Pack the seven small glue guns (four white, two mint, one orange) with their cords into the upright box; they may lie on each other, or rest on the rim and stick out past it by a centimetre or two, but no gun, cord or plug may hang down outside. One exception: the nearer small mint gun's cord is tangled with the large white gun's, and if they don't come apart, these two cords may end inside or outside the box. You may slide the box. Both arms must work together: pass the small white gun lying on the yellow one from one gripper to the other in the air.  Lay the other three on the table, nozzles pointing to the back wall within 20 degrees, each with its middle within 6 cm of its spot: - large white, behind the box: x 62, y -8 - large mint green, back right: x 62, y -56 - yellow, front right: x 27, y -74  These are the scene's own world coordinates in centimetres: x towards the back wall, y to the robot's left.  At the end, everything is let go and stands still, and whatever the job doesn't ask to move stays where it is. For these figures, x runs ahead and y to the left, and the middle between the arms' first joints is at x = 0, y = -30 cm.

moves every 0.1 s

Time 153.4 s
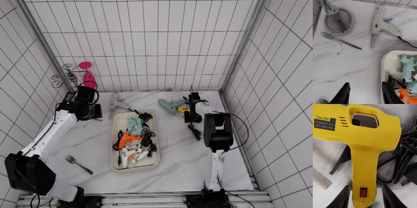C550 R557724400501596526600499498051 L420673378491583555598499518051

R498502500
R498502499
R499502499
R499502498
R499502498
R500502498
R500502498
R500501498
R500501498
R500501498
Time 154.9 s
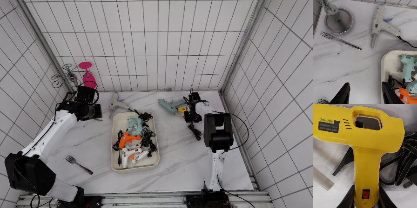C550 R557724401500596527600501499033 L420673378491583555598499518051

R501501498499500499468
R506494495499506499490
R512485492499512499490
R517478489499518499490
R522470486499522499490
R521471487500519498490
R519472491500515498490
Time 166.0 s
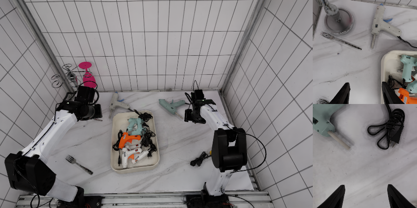C550 R554700388500593536600503491067 L420673378491583555598499518051

R471499534503467500500
R471499533503467501500
R471501530502467501500
R471502528501467500500
R470503526501467500500
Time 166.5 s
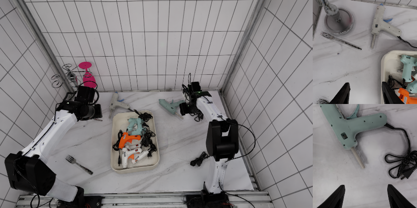C550 R546698402489591539597501526067 L420673378491583555598499518051

R471503522500468500500
R473504517499471501500
R476505513499475501500
R481507505498481501500
R483508502497484501500
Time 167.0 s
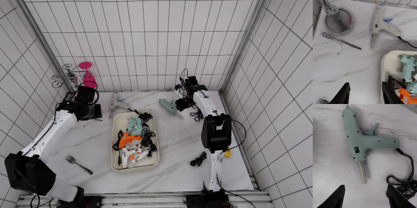C550 R541697410480591537587499550067 L420673378491583555598499518051

R484507502497485502500
R484506505498486502500
R484507504498487502500
R484508503497488502500
R484508503497488502500
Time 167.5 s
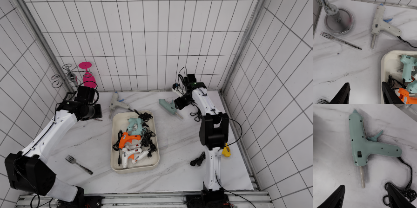C550 R538696414477591535581497559067 L420673378491583555598499518051

R484508503497488503500
R486509499497490503500
R488510497497492503500
R490509496497494503500
R490509496497495503500
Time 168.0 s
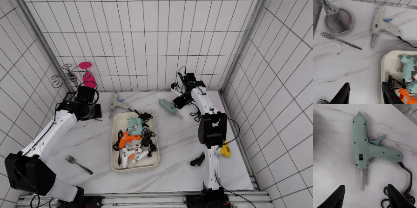C550 R537696415475591534577497564067 L420673378491583555598499518051

R490509497497495503500
R491509497497496503500
R492508498498496502500
R494505498498498501500
R496501499
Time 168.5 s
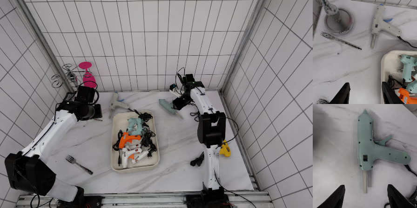C550 R535699414472591531575500566067 L420673378491583555598499518051

hold
hold
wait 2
R499514504501499500500
R496529507
R496532508500498500500
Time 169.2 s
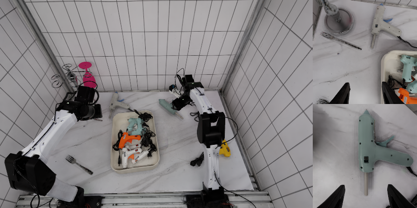C550 R534702414472591530574501567067 L420673378491583555598499518051

R494538509
R494536510
R494532510503498500500
R495522508503498500500
R496519508503499501500
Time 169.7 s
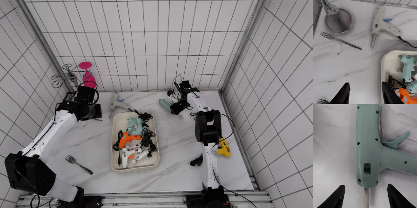C550 R532714416472592528573502568067 L420673378491583555598499518051

R496517507
R496518506
R496519504
R496518503
R497516502
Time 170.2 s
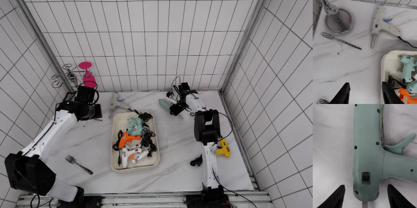C550 R531718418471591529572501569067 L420673378491583555598499518051

R497515503
R498515502
R498514502
R498512500
R499509500
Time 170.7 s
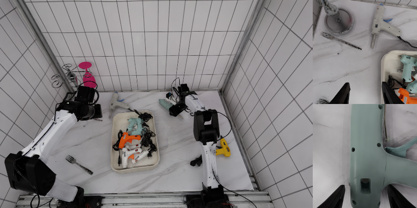C550 R531721419471591529572501569067 L420673378491583555598499518051

R499507500
R499507500
R499507499
R499507499
R499506499
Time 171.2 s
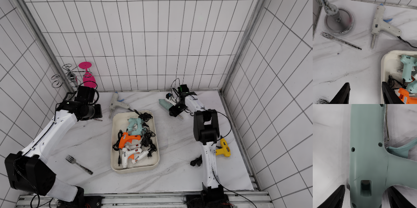C550 R531722419471591529572501569067 L420673378491583555598499518051

R499503500
hold
hold
hold
hold
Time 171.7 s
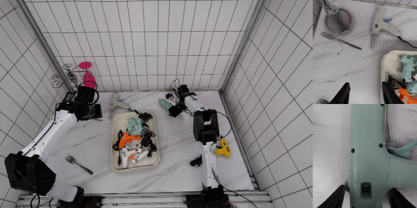C550 R530723419471591530572501569067 L420673378491583555598499518051

hold
R501500499500500499460
R501500499500500499460
R501500499500500499460
R500500499500500500460
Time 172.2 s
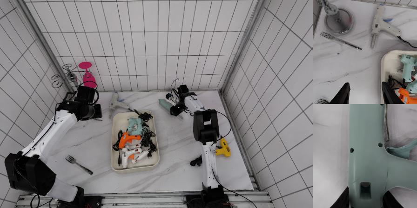C550 R530723419471591530573501569044 L420673378491583555598499518051

R501500499500500500460
R501500499500500500460
R504478494500506500490
R507455489499513500490
R512446484499520500490
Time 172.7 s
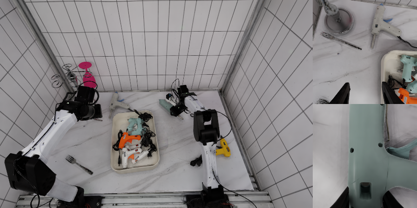C550 R531722416472592528576503565044 L420673378491583555598499518051

R517437484501525500490
R521434489505527499490
R523434494508529499490
R525439496508530499490
R527445494508530499490
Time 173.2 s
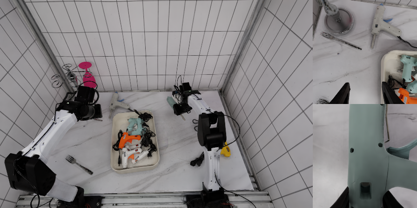C550 R537710409483593532592504539044 L420673378491583555598499518051

R528448493507530498490
R529448492507531498490
R523453497508523498490
R518460501508516498490
R513467504508509499490
